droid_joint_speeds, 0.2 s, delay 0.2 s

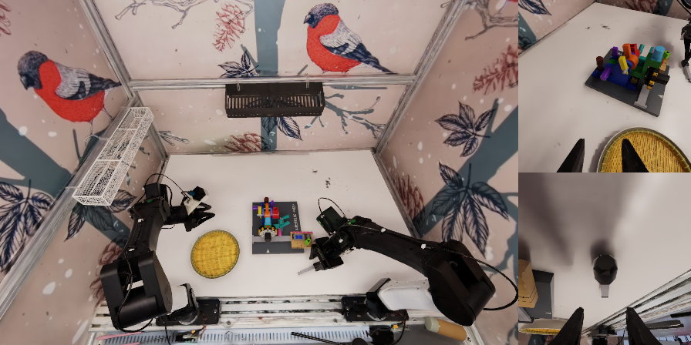R joints 33 77 37 -44 -24 105, 139 -131 54, -15 40 -91, -94 -34 0, 35. L joints 17 77 53 -50 58 72, 284 242 184, 38 -77 -52, -90 -44 0, 32. Camera -119 63 883, 64 0 -77, -2 -100 -1

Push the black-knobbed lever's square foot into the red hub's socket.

[0.07, 0.09, -0.08, 0.19, 0.01, 0.07, 0.60, 0.00, 0.00, 0.00, 0.00, 0.00, 0.00, 0.64]
